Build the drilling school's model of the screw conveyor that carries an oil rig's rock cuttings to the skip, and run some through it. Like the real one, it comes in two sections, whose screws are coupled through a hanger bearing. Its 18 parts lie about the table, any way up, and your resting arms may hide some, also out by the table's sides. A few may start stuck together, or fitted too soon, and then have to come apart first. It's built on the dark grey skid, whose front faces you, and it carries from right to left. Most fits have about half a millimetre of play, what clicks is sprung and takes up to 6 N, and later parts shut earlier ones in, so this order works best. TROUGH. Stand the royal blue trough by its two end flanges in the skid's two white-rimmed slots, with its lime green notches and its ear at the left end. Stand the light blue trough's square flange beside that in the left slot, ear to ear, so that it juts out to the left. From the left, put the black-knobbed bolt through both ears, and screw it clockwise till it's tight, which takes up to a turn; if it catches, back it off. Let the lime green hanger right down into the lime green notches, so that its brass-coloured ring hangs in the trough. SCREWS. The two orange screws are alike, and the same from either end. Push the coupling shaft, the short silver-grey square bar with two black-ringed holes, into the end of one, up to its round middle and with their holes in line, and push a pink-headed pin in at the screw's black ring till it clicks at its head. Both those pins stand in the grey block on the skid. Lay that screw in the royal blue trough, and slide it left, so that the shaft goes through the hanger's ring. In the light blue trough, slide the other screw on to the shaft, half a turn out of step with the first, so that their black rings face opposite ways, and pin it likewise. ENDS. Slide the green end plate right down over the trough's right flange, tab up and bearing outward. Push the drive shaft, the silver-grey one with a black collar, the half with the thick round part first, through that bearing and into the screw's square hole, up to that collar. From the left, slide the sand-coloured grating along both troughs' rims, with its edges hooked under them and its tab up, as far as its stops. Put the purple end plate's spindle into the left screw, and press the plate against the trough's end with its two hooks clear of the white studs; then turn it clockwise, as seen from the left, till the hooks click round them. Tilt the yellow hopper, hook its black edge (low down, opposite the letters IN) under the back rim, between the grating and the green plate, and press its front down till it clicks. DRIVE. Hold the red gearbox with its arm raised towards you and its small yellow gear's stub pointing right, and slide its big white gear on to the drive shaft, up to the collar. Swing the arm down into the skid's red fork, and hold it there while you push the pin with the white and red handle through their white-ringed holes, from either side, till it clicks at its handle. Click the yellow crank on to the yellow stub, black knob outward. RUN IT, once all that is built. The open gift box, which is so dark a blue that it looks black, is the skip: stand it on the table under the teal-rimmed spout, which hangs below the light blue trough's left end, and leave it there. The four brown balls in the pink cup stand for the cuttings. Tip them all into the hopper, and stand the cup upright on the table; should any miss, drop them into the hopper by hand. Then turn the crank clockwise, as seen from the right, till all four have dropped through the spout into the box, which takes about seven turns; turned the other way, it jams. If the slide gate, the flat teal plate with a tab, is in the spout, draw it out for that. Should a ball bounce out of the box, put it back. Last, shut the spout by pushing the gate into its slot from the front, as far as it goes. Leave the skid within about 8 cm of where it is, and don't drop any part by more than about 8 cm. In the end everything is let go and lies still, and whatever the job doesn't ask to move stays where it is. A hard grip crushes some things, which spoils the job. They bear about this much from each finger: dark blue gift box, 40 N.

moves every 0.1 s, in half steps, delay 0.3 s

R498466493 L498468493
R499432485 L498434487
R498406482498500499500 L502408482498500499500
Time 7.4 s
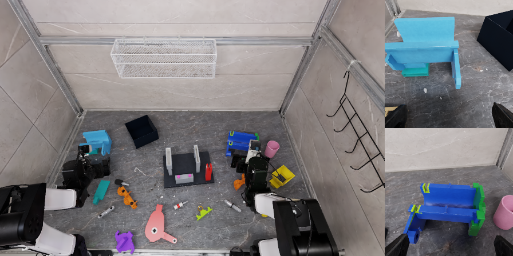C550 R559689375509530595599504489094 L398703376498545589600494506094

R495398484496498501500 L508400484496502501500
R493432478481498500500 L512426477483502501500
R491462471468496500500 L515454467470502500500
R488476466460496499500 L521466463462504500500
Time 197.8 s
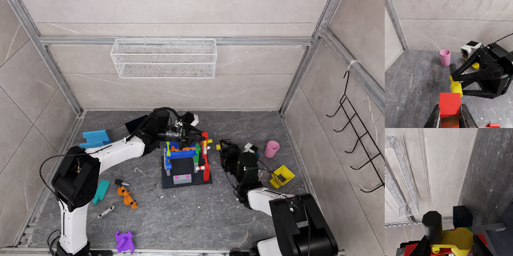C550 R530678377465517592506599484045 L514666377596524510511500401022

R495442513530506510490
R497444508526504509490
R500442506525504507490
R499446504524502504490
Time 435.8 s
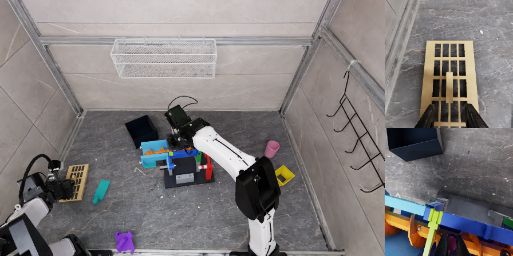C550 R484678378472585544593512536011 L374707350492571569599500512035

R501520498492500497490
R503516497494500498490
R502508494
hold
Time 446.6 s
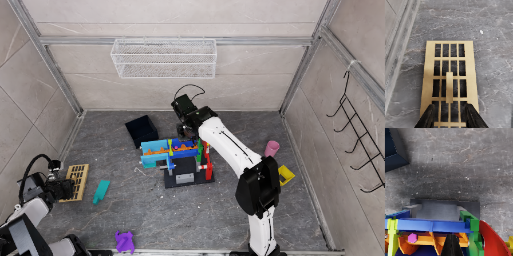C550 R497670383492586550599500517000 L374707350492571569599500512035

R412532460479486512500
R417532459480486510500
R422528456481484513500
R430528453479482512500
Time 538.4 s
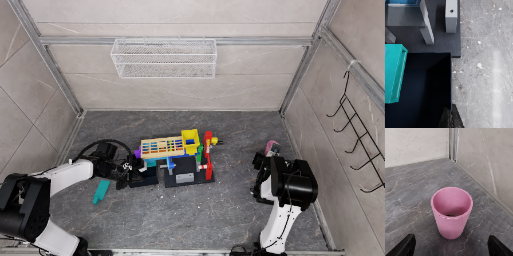C550 R590705383541528587590501457080 L451705350569571510515500401002

L513516505
L509516505
L509518505
L509516505
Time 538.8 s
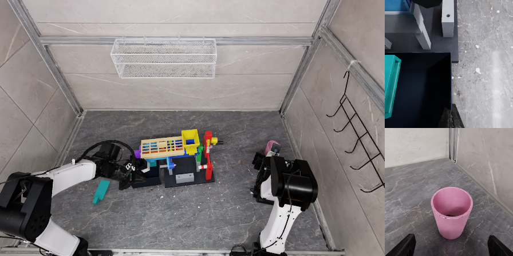C550 R590705383541528587590501457080 L454705349570571509514500401002

L507516504
L506514502
L503508503
L502506501
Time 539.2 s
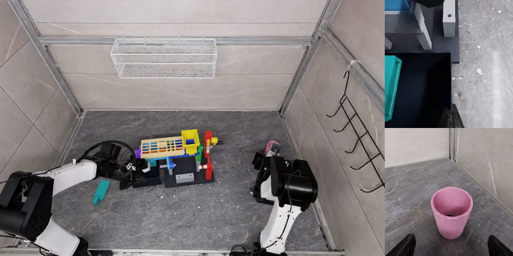C550 R590705383541528587590501457080 L454706350570571510514500401002

L502506501
L500506500
L498506499
L499506497
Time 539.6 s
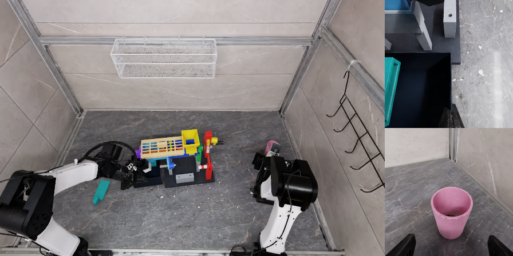C550 R590705383541528587590501457080 L455706350570571510514500401002

L499504497
L499504497
L498504499
L498504499
L498504499
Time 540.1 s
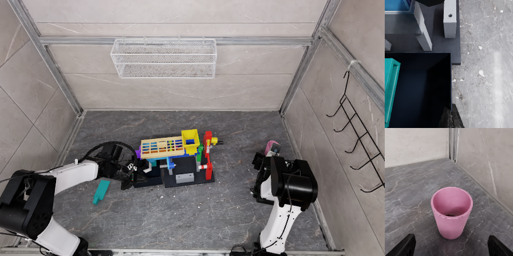C550 R590705383541528587590501457080 L455706350570571510514500401002

L498502499
R511508523501502498500 L496502499499502502521
R523514544 L496502499499502502521
R531520559 L499500497500500500514
R532526560 L498494499
R519526536 L486482497
R509524518 L474472495
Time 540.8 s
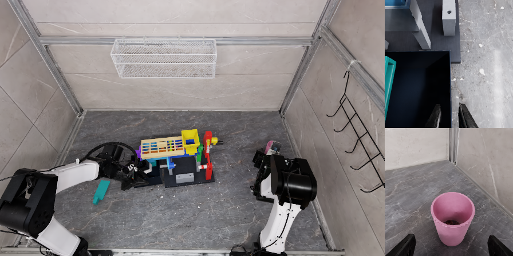C550 R590705385541527587590501457080 L455708350570571509513500401021

R502522507 L470464496
R501520504 L475464498
R502520505 L483460501
R502520505 L487456502
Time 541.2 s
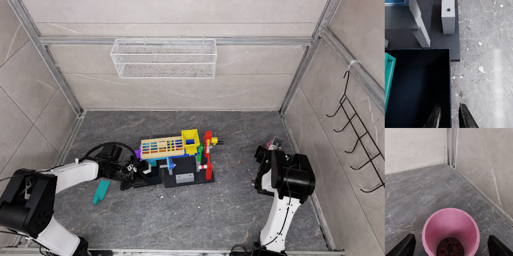C550 R594706392542525587590501456080 L454708350569572509513501401022

R503516503 L486454504
R501508503 L490454505504500495500
L494454506506500494500
L494454506506500494500
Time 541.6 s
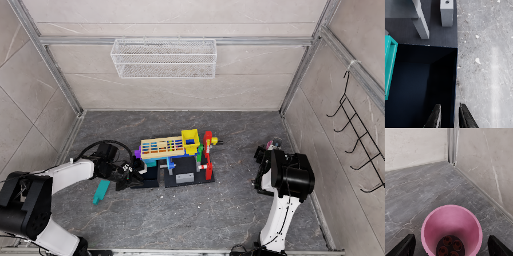C550 R594708392542527587590501456080 L450706349568573508513498401022

L491452508506500494500
L493452508507500492500
L497456509507500492500
L502460507507502492500
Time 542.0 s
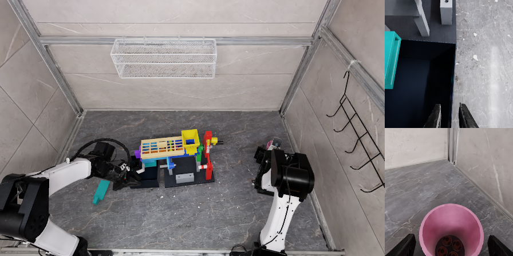C550 R594708392542527587590500456080 L448705348567574508514498401022

L504462508507502492500
L505462510507500492500
L505464510507500492500
L505464510507500492500
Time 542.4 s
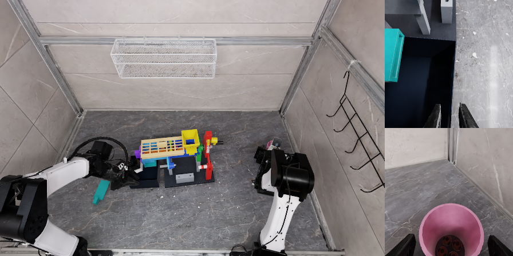C550 R594709392542528587590500456080 L446704348567574508514498401022

L505466510507500492500
L504478506504500493500
L504492499
hold
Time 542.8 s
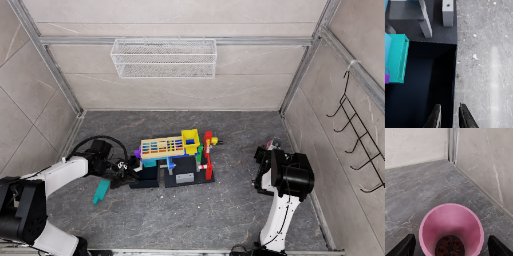C550 R594709392542528587590500456080 L446701349568573509513500401022

hold
hold
R500500500500500500495
R500500500500500500495
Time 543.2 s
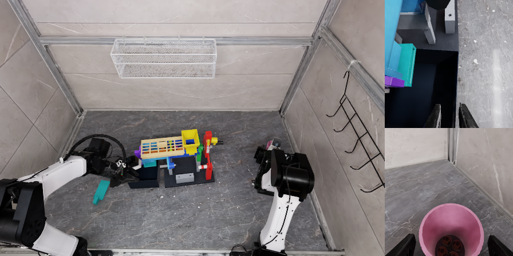C550 R594709392542528587590500456080 L447699349570571510513501401022

R500500500500500500490
R500500500501500498490
R500500500500500500490
R500500500500500500490
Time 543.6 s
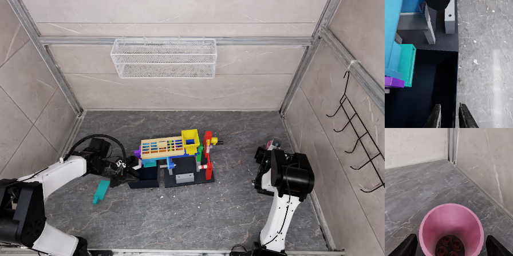C550 R594709392542528587590500456074 L447699349570571510513501401022

R500496500503500499490
R500496500503500499490 L499504497
R500496500503500499490
R500498500500500500490
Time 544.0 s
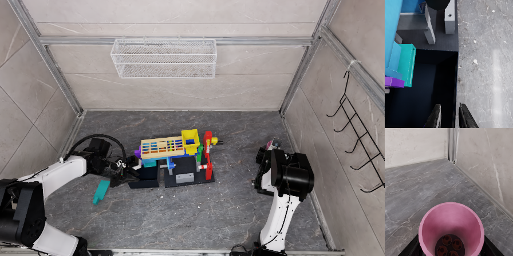C550 R594709392542528586590500456060 L447699349570571510513501401022

R500500500500500500490
R500500500500500500495
R500500500500500500495
R500500500500500500495
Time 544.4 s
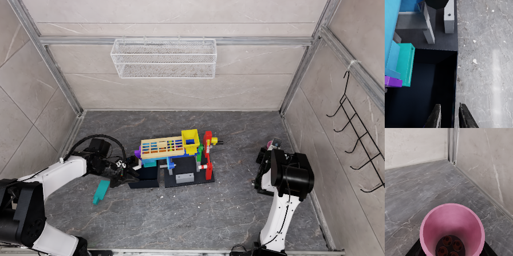C550 R594709392542527587590500456051 L447699349570571510513500401022

R500500500500500500505
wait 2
R496468501 L482484492497484503518
R489438501500498500500 L465468484494470504518
R470420496498492495500 L453470482496462507510
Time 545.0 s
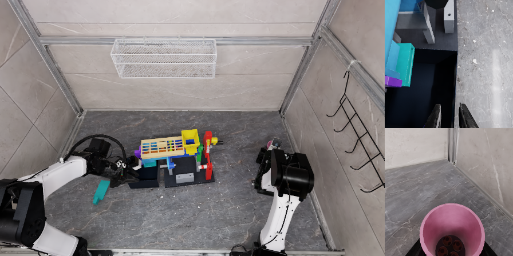C550 R594709392542527587590500456051 L447699349570571510513500401022

R451406494499486489500 L453480484494460506500
R434420488494480485500 L455502483489462507500
R427442484489478483500 L457514483487462508500
R429450480487478483500 L456514487491464508500
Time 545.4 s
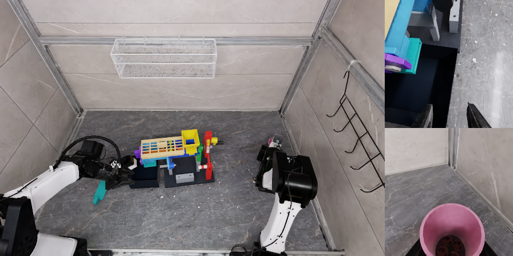C550 R594703392542527587590500457051 L444695347568571517522501403039

R427448479487478481500 L456510491493464508500
R447462482490482486500 L466508499496472507500
R449462483490482486500 L466508499497472508500
R445462481488482485500 L465510498497470508500
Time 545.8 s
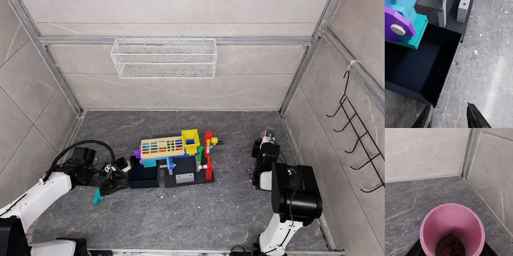C550 R582689391533525591594491468051 L437695343563574525541496409039

R431452479489478483500 L458512494497466508500
R442454484494482485500 L466506501500472506500
R448452486494484485500 L465508503500472506500
R445450488493482485500 L461510502497470508500
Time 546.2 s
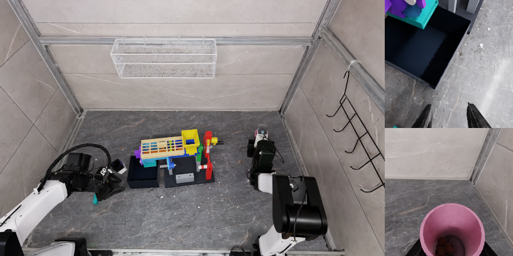C550 R575684390527526593596484477051 L434697341558576530551495414039

R433434486493478483500 L456512498497466508500
R448432491498484487500 L464508500499472508500
R451432490499484485500 L465510498499472508500
R445440488495484484500 L463512498497470508500
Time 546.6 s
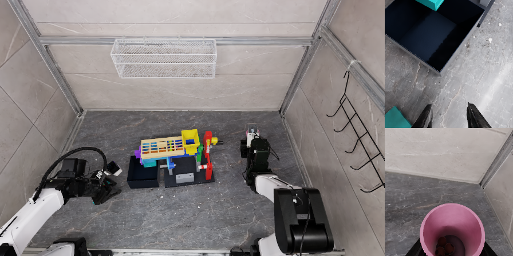C550 R565680387519529594596476488051 L429699339552578535562494421039

R434436484493480483500 L455514495497466508500
R452438486498486487500 L462510500498472506500
R456436485498486487500 L463510498497472508500
R453438482497486484500 L461512495496470507500
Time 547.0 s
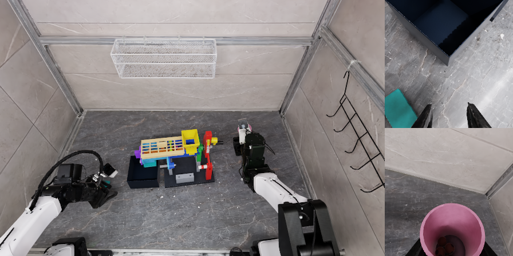C550 R553671386509530595595468501051 L424700337545580541573494432039

R437430481496480482500 L457516490495466509500
R453434482498486487500 L462512493497472508500
R456434481498486487500 L461512491496472507500
R455438478497486484500 L457514490496468507500
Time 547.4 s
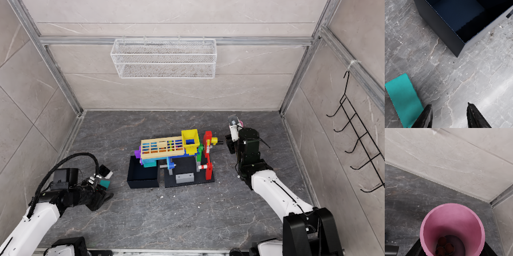C550 R544664385501532595592462512051 L420702336538581545581495442039

R442434478496482482500 L454516486495466509500
R438430477498480482500 L447520482492458510500
R443434476496482482500 L439522479490452509500
R441450476494482481500 L433524475490448511500
